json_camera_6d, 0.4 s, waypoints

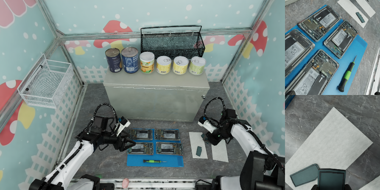R 363 246 854, -28 45 85, 77 -42 47, 26. L -65 233 786, 83 21 51, 44 31 -85, 77. Camera 908, -3 -62 -78
{"right": {"position": [0.363, 0.246, 0.854], "rotation": [-0.570, -0.788, 0.233, 0.774, -0.420, 0.475], "gripper": 0.026}, "left": {"position": [-0.065, 0.233, 0.786], "rotation": [0.338, -0.926, -0.165, 0.436, 0.310, -0.845], "gripper": 0.077}}

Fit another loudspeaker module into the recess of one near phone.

{"right": {"position": [0.305, 0.229, 0.837], "rotation": [-0.544, -0.838, -0.023, 0.689, -0.463, 0.557], "gripper": 0.022}, "left": {"position": [-0.053, 0.221, 0.780], "rotation": [0.258, -0.966, -0.027, 0.357, 0.121, -0.926], "gripper": 0.078}}
